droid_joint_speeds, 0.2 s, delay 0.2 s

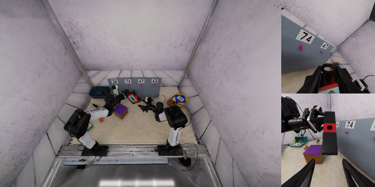R joints 16 107 34 75 -47 6, 364 -72 176, 46 89 2, 89 -46 -6, 64. L joints -25 96 49 50 10 -47, 437 63 270, 80 -59 6, -45 -54 71, 33. Camera -142 -67 893, 66 0 -75, 0 -100 0

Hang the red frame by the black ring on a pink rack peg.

[0.00, 0.00, 0.00, 0.02, -0.01, 0.01, 0.25, -0.16, 0.00, 0.13, -0.46, -0.96, 1.01, 1.00]
